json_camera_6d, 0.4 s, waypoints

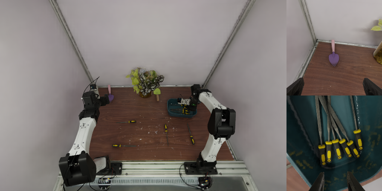R 379 105 957, 3 49 87, 38 -81 45, 38. L -307 6 818, -12 -39 91, 99 -13 8, 93. Camera 897, -2 -65 -76
{"right": {"position": [0.379, 0.105, 0.957], "rotation": [-0.923, -0.321, 0.213, 0.384, -0.809, 0.445], "gripper": 0.038}, "left": {"position": [-0.307, 0.006, 0.818], "rotation": [-0.086, -0.910, -0.405, 0.989, -0.128, 0.079], "gripper": 0.093}}

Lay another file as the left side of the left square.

{"right": {"position": [0.376, 0.105, 0.957], "rotation": [-0.924, -0.321, 0.209, 0.382, -0.806, 0.452], "gripper": 0.036}, "left": {"position": [-0.307, 0.006, 0.818], "rotation": [-0.085, -0.911, -0.403, 0.989, -0.128, 0.079], "gripper": 0.093}}
